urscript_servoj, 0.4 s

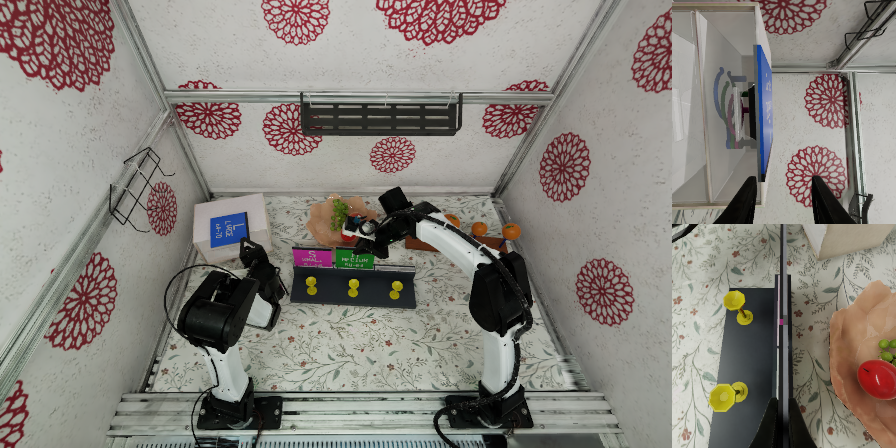R joints 27 119 102 -50 -36 -50, 389 7 151, 4 67 -74, 100 -6 0, 6. L joints -14 106 26 82 -46 -88, 401 332 156, 84 54 2, -1 -2 100, 39. Camera -115 75 894, 63 -1 -78, 0 -100 0
servoj([0.4660, 2.0806, 1.7869, -0.8648, -0.6330, -0.8770]) # right
rq_move(239) # right
servoj([-0.2424, 1.8487, 0.4533, 1.4262, -0.8059, -1.5299]) # left
rq_move(149) # left

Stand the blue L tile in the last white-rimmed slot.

rq_move(255) # right
servoj([-0.2331, 1.9340, 0.4452, 1.4873, -0.8171, -1.5600]) # left
rq_move(150) # left
